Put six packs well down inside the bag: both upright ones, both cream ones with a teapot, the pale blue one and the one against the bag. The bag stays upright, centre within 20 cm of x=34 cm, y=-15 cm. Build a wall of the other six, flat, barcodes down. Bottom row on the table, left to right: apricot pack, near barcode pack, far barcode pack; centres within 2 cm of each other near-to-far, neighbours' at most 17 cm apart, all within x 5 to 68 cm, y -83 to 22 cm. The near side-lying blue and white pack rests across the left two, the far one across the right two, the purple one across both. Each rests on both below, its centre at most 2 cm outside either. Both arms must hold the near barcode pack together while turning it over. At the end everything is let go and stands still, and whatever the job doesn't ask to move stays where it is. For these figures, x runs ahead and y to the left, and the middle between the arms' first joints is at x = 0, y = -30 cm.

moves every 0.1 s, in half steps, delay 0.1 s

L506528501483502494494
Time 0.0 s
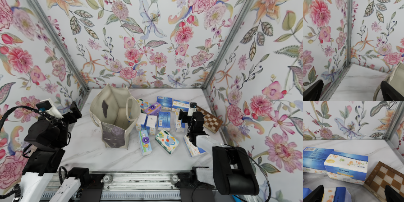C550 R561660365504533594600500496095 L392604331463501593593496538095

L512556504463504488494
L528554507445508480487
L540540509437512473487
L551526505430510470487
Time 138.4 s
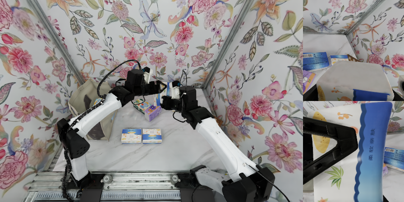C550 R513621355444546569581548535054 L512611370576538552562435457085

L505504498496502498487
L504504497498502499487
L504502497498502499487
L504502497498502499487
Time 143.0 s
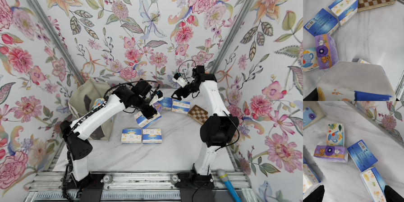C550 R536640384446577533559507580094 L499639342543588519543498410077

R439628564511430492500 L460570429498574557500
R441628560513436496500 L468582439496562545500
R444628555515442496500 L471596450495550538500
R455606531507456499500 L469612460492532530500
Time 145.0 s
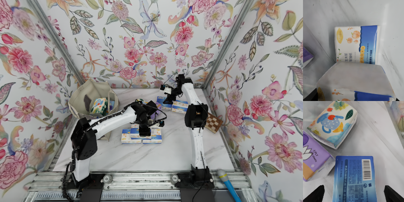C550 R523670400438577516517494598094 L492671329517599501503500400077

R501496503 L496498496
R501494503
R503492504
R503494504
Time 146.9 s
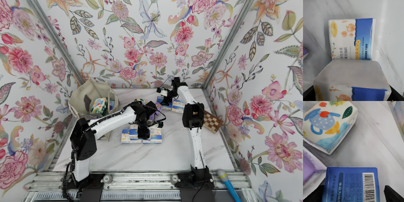C550 R516679403437576518515489598094 L490669327514599498503498400094

R499558502492504498500 L511400510494472481500
R503550499492504498500 L510390516492454471500
R501544498492504498500 L503388517483438462500
R501540498492502498500 L497386523478426455500
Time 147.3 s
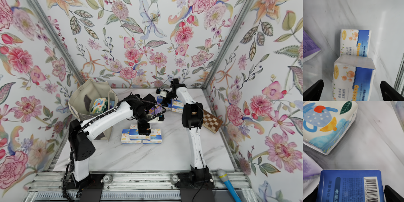C550 R516682404438576519516489598094 L492652329525597501518497402094

R502538496491502500494 L498386526471420450500
R502538496491502500494 L501386525469420446500
R502534496492502498487 L504384524464424442500
R501522498496502500487 L503382526464426437500
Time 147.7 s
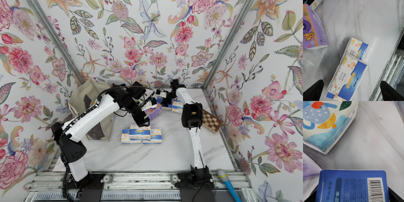C550 R516685403438576517516491598085 L489635333545589505552478417094

R503512499498502499487 L504376529461432434500
R501512498498500499487 L503370530459436430500
R502512496496500498487 L500370531455442429500
R502510496496500498487 L498368535454448426500
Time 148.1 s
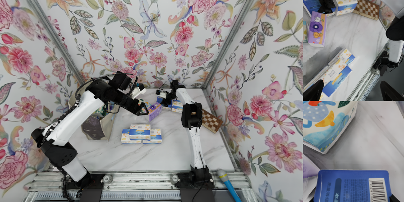C550 R516685404438576518517491598078 L486617337567573511566448446094

R502510496498500499494 L494364535453456423500
R502510496498500499494 L489358535453462423500
R502508496498500499494 L482356536453470423500
R502508496498500499504 L476354535453478423500
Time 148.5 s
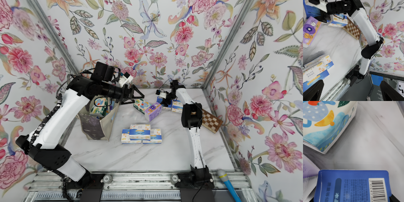C550 R516685404438576518517491598078 L481600342585551516553418479094

R502508496 L468350533457486425500
R502508496 L462346528462492428500
R502506496 L454342517469500433500
R502506496 L446342509475506438500
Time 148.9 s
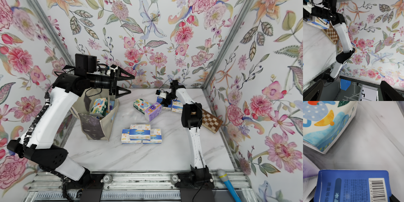C550 R515686404438576518517491598078 L474581349595524519524403505094

R502506496 L439352505485508450500
R502506496 L436366504494508459500
R502506496 L449396499501508471500
R502504496 L463430502503508481500
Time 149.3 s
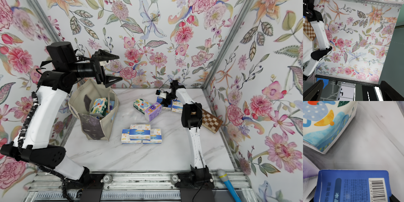C550 R515686404437576518517491598078 L464562351598504520501401514094

R502504496 L482458500503508490500
R502504496 L493474501505506494500
R502504496 L496486507506504496500
R502504496 L496496512505502498500
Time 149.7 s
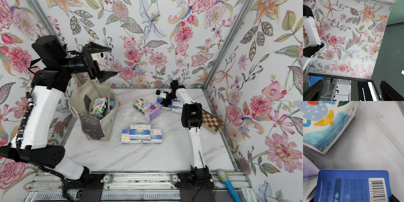C550 R515686404437576518517491598078 L462557349598500517497401515094

R502504496 L497498514
R502504496 L497500514
R502504496 L497500514
R504504497 L497502514
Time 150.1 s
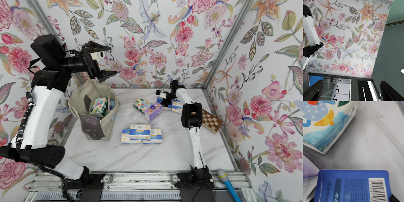C550 R515686404437576518517491598078 L462556349599499517497401513094

R502504496 L498504513
R502504496 L500504509
R502504496
R504504497
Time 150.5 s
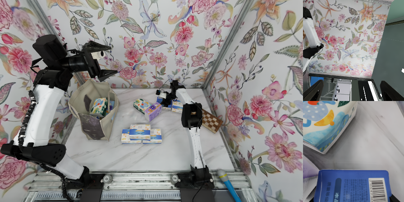C550 R515686404437576518517491598078 L461557351599499517497401512094

R502504496
R502502496
R503504499
R504504497
R503494495496500498500 L492520498501502503500
R502486492495502497500 L483540494
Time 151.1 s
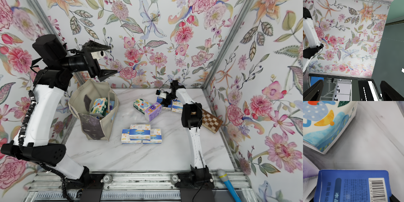C550 R515686404437576518517491598078 L461557351599499516497401512094

R496452498502500501500 L485540495
R492420503507500504500 L491522491
R489382513521496508500 L498492481511502501500
R485346526534494512500 L500486478513502502500
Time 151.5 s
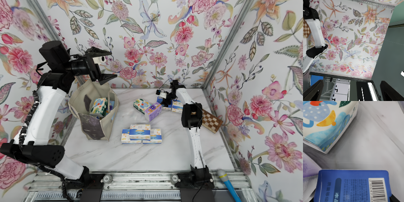C550 R516685402438577515517494598078 L459564353599501517498401516094

R482308536550488520500 L500488478511502501500
R482272540564484525500 L500486478509502500500
R482232531574478530500 L499488479506502501500
R479200523583474535500 L500494487
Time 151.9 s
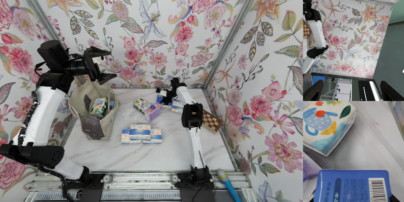C550 R515675404435574520514485598078 L459562351599500516498401512094

R475180505588470539500
R471178486589466542500 L500506504
R458192454581460545500 L500506504
R444214428573454543500 L500504504
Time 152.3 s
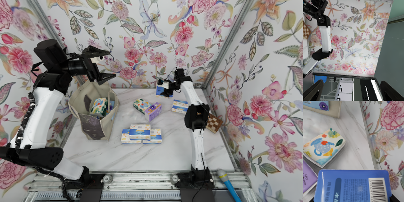C550 R512645405424556532508459591078 L459561350599500515499401511094

R432242399564450543500 L500504504
R426260383557448542500 L500502504
R417264365560444541500 L500502504
R418260359564442541500 L500500504
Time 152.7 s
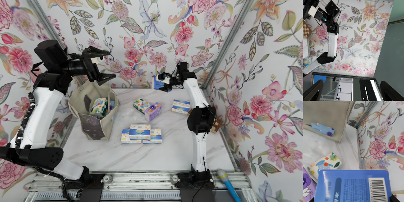C550 R503624395411540524499447585078 L459562350599500515499401512094

R428260353572444540500 L500500504
R441262350576446540500 L500502504
R449268347582448537500 L500504504
R453270343587450537500 L501506507
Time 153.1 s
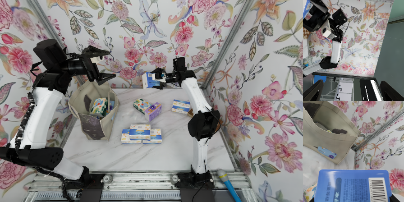C550 R492604379403523510491430571078 L459561350599500515499401511094

R456278337590454534500 L501506507
R459286332590456534500 L500504504
R459296330589460533500 L501502503
R461308331585466531500
